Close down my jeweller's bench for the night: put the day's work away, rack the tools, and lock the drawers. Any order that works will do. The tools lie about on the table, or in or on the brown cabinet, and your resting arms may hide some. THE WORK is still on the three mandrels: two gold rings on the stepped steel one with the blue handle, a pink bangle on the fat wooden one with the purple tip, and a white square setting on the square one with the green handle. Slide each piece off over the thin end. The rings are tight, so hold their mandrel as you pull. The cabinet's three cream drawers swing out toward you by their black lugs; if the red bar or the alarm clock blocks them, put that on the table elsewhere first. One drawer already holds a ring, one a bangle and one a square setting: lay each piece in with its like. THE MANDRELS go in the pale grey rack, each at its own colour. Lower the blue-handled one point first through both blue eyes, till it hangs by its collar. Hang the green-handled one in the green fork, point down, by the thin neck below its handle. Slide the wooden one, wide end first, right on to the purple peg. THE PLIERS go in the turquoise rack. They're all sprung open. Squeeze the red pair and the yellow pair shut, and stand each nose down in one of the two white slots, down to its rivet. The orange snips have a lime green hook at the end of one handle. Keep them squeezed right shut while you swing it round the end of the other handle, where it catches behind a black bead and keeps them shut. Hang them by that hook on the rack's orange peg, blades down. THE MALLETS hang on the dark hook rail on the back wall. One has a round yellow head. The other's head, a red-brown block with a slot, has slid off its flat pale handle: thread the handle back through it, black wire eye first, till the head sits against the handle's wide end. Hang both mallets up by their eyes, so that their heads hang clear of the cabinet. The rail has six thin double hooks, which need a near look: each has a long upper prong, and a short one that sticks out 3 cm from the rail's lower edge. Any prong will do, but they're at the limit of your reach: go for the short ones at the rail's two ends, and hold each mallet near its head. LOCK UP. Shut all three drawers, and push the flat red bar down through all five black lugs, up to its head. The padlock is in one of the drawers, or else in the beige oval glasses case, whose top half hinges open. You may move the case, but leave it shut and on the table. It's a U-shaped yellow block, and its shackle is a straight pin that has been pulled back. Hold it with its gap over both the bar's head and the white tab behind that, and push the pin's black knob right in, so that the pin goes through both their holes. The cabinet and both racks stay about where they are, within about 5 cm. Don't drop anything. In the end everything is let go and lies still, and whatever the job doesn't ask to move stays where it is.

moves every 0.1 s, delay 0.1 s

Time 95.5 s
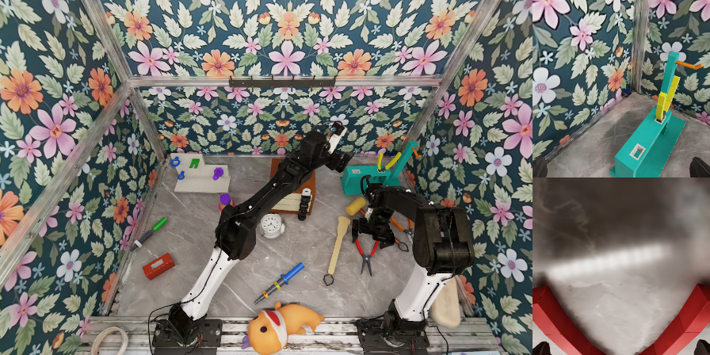C550 R591722352495598480597500477092 L567656412577522560562500421094

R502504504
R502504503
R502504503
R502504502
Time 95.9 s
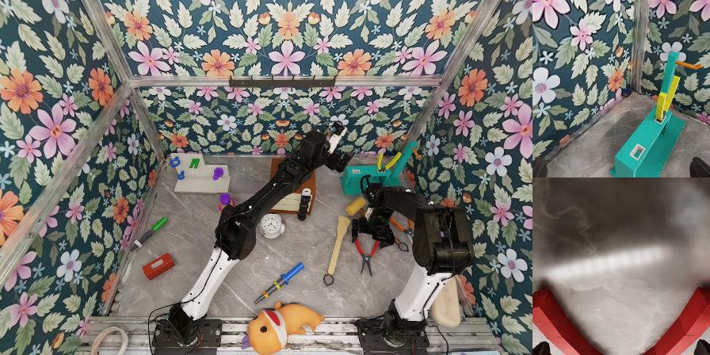C550 R591722352495598481597500477092 L567656412577522560562500421094

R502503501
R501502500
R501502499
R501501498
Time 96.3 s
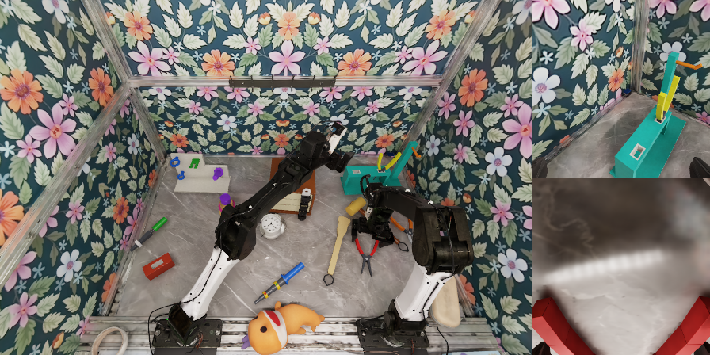C550 R591723353495598482597500477092 L567656412577522560562500421094

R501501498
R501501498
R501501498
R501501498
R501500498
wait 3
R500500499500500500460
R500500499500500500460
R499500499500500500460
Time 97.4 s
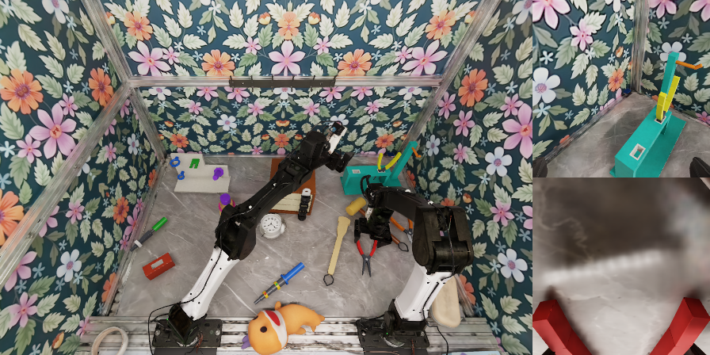C550 R592723352496598482597500477054 L567656412577522560562500421094

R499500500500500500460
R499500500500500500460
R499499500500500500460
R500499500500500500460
